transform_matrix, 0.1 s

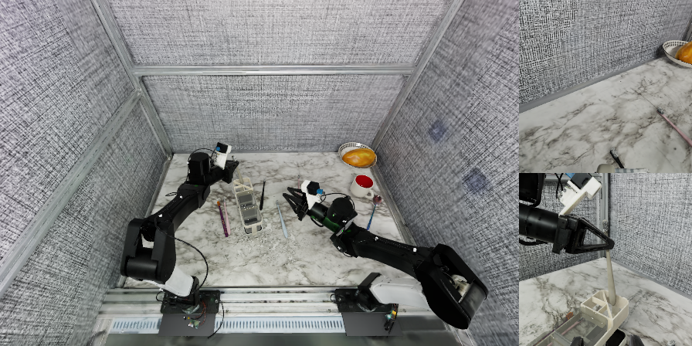R 289 -41 250, 61 79 5, 79 -61 0, 25. L 448 157 234, 74 -61 -28, -61 -79 11, 5. Camera -127 57 853, 65 0 -76, -1 -100 -1
right matrix: -0.032 0.790 0.612 0.289 -0.037 -0.613 0.789 -0.041 0.999 0.002 0.049 0.250; gripper: 0.025
left matrix: 0.284 -0.609 0.741 0.448 -0.087 -0.786 -0.613 0.157 0.955 0.109 -0.276 0.234; gripper: 0.005

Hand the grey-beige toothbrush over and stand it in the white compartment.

right gripper: 0.026
left matrix: 0.280 -0.612 0.740 0.454 -0.093 -0.784 -0.613 0.159 0.955 0.103 -0.277 0.193; gripper: 0.000
